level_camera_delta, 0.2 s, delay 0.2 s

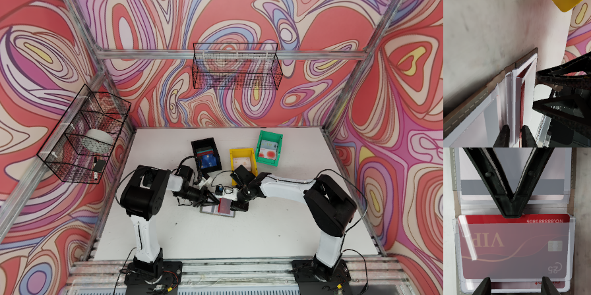R 49 856 387, -41 91 7, 16 0 99, 43. L -25 859 396, 88 45 -14, 45 -89 -5, 9. Camera 878, 0 77 64, 100 0 0

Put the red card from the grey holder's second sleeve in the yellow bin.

R502502497498500499501 L504497498499500498499
